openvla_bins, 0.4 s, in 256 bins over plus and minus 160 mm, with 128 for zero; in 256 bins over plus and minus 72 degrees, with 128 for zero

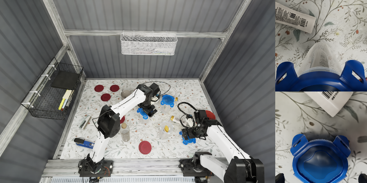R 355 292 845, -5 50 87, 98 -13 13, 94. L 63 134 868, 10 57 82, 65 59 -49, 96. Camera 893, 1 -63 -78

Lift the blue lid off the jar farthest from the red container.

128 128 128 128 128 128 254 128 127 127 127 128 128 255
